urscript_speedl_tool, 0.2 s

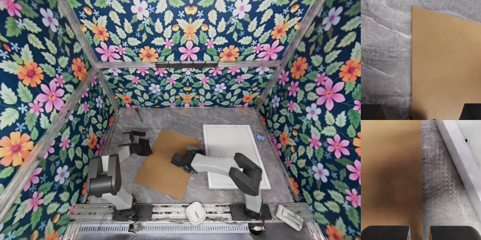R 60 887 328, 21 84 51, 94 -2 -35, 0. L -213 884 435, 48 72 50, 87 -35 -34, 30. Camera 903, -1 78 63, 100 1 0

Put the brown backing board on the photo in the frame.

speedl(in_tool([-0.022, 0.009, 0.031, 0.00, -0.03, -0.01]), a=5) # right
rq_move(255) # right
speedl(in_tool([0.000, 0.000, 0.000, 0.00, 0.00, 0.00]), a=5) # left
rq_move(152) # left
